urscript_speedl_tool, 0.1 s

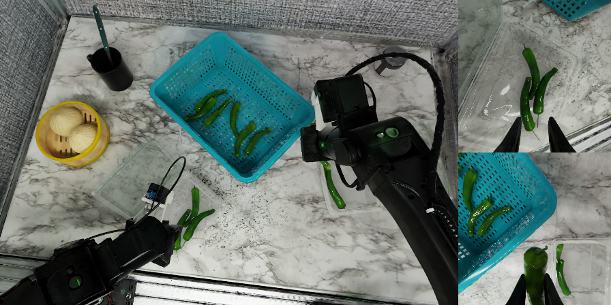R 182 594 202, -4 94 34, 100 0 10, 17. L -130 661 25, 35 86 36, 92 -24 -32, 29. Camera 756, 0 96 29, 100 0 0

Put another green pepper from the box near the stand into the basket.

speedl(in_tool([0.001, -0.019, -0.004, -0.03, 0.02, 0.16]), a=5) # right
rq_move(211) # right
speedl(in_tool([0.000, 0.000, 0.000, 0.00, 0.00, 0.00]), a=5) # left
rq_move(175) # left
